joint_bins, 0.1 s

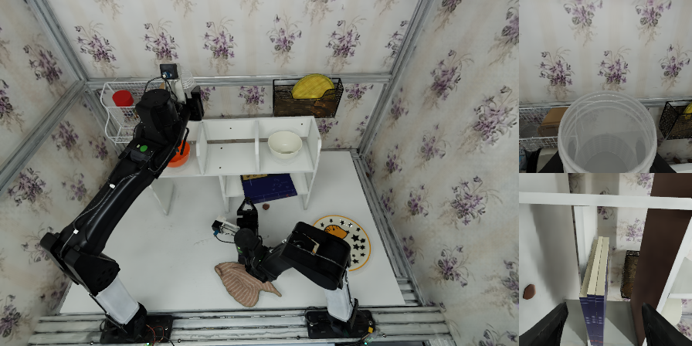R joints 58 111 40 67 58 -88, 336 -29 150, 100 0 -2, 2 2 100, 69. L joints -28 99 112 -10 -24 1, 477 122 514, 100 -7 6, -7 -100 0, 53. Camera -144 -63 876, 66 -1 -75, -2 -100 -1

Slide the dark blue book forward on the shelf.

128 128 128 128 128 128 199 122 134 136 125 122 128 121
